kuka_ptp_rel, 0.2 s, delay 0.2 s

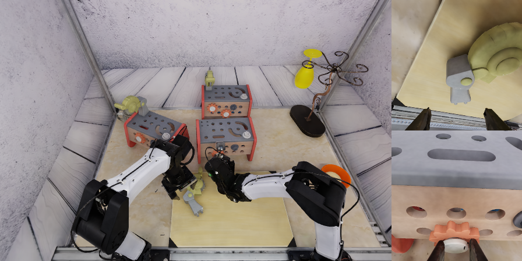R joints 56 114 60 19 46 27, 371 20 89, 92 5 -39, 6 -100 1, 26. L joints -26 87 62 -66 14 -61, 209 156 101, -10 -23 -97, 58 -81 13, 56. Camera -125 94 848, 65 2 -76, 1 -100 -2

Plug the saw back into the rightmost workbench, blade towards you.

R: PTP_REL {A1 -0.07, A2 -0.06, A3 -0.04, A4 -0.06, A5 -0.01, A6 -0.02}
R: GRIP(10.3)
L: PTP_REL {A1 -0.13, A2 0.11, A3 0.13, A4 -0.15, A5 -0.10, A6 0.10}
